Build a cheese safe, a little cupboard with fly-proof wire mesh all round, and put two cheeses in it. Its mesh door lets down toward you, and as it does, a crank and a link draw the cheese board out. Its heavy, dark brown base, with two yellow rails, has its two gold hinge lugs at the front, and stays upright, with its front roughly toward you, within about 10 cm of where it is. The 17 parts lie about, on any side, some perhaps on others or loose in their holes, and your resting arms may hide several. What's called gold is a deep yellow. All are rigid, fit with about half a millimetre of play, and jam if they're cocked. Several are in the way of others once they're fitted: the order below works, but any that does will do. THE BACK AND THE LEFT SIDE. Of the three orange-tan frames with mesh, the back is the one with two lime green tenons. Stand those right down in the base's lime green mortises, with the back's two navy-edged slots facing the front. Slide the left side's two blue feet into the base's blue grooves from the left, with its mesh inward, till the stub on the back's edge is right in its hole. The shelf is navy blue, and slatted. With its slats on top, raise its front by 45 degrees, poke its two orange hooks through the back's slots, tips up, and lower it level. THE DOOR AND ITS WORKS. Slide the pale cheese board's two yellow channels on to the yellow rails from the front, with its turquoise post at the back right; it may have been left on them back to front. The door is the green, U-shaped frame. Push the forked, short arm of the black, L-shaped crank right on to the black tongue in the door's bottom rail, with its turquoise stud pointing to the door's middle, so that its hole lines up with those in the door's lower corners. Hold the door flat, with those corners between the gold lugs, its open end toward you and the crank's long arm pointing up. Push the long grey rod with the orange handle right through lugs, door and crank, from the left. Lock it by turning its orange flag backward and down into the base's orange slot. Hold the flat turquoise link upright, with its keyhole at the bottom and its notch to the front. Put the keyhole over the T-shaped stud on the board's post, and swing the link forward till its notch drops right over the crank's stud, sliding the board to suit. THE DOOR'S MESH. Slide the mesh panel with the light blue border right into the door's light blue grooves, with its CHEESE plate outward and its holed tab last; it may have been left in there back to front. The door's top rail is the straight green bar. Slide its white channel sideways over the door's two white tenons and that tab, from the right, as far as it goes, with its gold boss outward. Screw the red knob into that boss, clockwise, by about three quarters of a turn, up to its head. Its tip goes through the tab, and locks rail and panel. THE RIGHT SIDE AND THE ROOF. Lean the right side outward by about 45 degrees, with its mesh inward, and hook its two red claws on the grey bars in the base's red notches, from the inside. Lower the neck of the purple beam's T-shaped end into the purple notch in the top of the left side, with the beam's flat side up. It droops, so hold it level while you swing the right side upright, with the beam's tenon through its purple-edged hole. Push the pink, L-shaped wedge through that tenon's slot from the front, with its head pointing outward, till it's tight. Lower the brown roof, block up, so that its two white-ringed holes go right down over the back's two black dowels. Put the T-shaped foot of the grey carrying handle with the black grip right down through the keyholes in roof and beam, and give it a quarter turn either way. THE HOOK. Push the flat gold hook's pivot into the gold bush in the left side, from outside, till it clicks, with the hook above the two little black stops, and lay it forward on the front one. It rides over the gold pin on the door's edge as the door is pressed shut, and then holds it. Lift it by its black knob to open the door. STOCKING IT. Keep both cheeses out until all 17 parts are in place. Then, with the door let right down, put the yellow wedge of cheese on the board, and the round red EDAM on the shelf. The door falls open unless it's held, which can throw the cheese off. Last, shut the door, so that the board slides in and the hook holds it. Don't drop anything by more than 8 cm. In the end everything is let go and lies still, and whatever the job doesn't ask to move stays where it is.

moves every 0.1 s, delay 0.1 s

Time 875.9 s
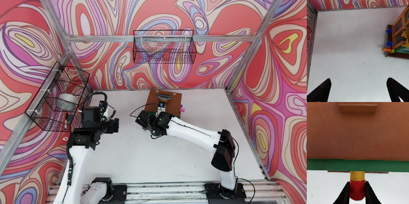C551 R508675359512574567598502481023 L442661349503572570600500496086

R501493514504502499500
R501493514504502499500
R501494512504502499500
R501495508504501499500
R500496505504500499500
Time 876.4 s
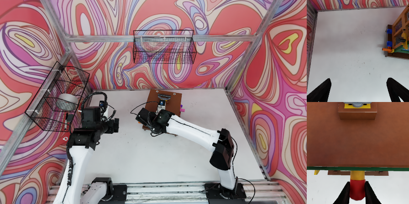C551 R508674361513573567598502479023 L442661349503572570600500496086

R500497503504500499500
R500497503503501499500
R500497503503501500500
R500498503503501500500
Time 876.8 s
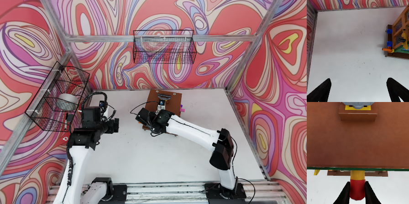C551 R508674361513573567598501480023 L442661349503572570600500496086

R500498503
R500498503
R499498503
R499499502
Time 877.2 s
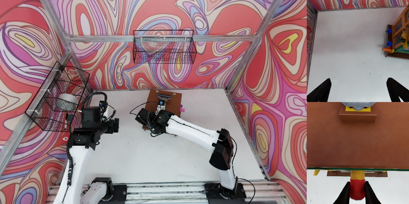C551 R509674362514572568598500480023 L442661349503572570600500496086

R500499502
R499499502502501506500
R499499502503501511500
R498499502503500516500
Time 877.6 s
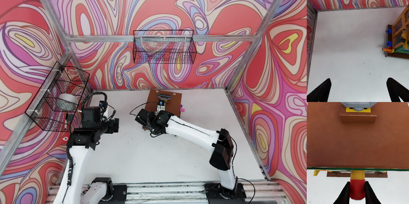C551 R508674362514570570598501480023 L442661349503572570600500496086

R498497502502500520500
R498497502501500521500
R497497502500500522500
R498497502500499522500
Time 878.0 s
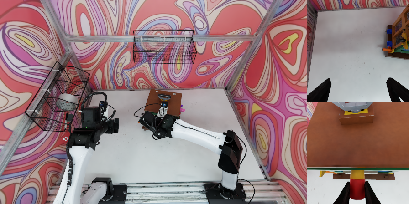C551 R508674362505567574597514480023 L442661349503572570600500496086

R497497502499499523500
R497497502498499519500
R497498501496499514500
R498499501495499510500
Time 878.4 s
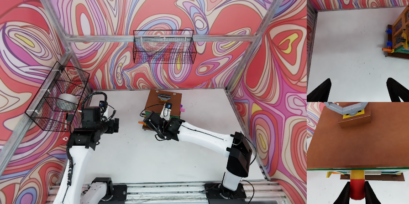C551 R508673362496564577594528481022 L442661349503572570600500496086

R498500501495499509500
R498500501495499509500
R498500501495499509500
R498500501495498509500
R498500501495498509500
R498500501495498509521
R497500501495498508521
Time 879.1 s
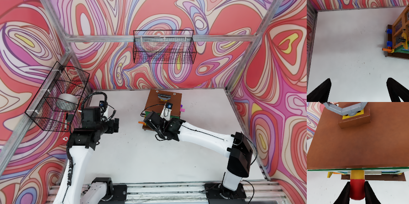C551 R509673363496563577593530480026 L442661349503572570600500496086

R498488479494496507513
R495477454493492505500
R507475448490487502500
R517482447486482499500
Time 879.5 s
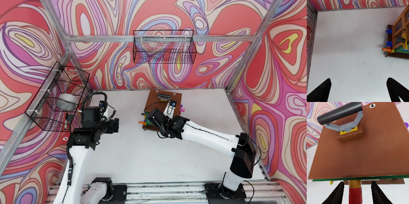C551 R512666362496561579591535478043 L442661349503572570600500496086

R518498457484482496500
R522516461482476492500
R522526462481470490500
R525527460483465490500
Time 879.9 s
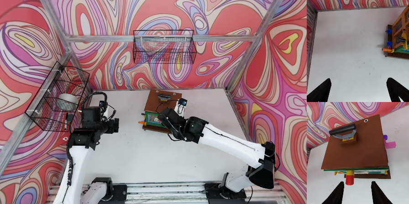C551 R524658355490562578593533486043 L442661349503572570600500496086

R522518460486462493500
R516514460491460495500
R511514462494459496500
R506514463497458496500
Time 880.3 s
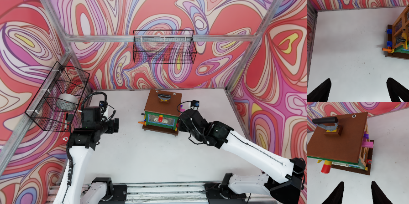C551 R538658350482565574597526501043 L442661349503572570600500496086

R504513465499458496500
R501510466502459496500
R499509466503459497500
R487509470501464498500
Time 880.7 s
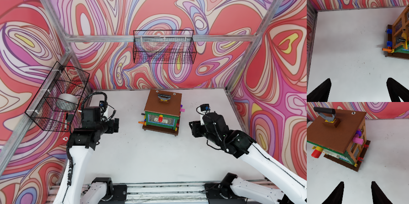C551 R551659346471562574596517523043 L442661349503572570600500496086

R484509472501466499500
R482509473501467499500
R486510473501469500500
R482507475500472502500
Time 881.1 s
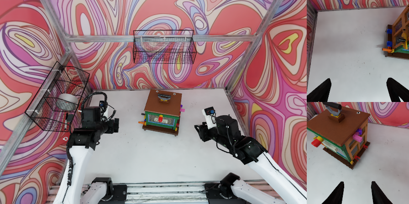C551 R557659343465558573592509537043 L442661349503572570600500496086

R478506475500472502500
R476508476499473502500
R479508477499475503500
R479508477499476503500
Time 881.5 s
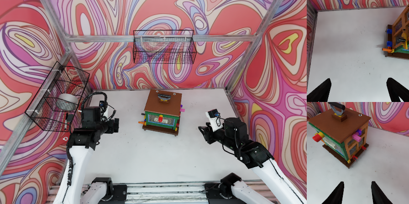C551 R560659342461555574589502545043 L442661349503572570600500496086

R479506477500476504500
R478504478500475504500
R476505479499476504500
R473505480497478505500
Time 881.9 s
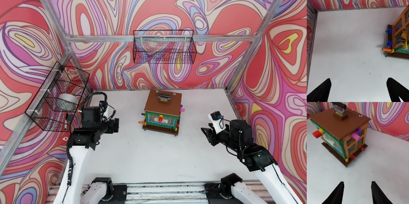C551 R564658341459552575587497549043 L442661349503572570600500496086

R470507480495479506500
R471506481495480506500
R472506481495481507500
R473506481494482507500
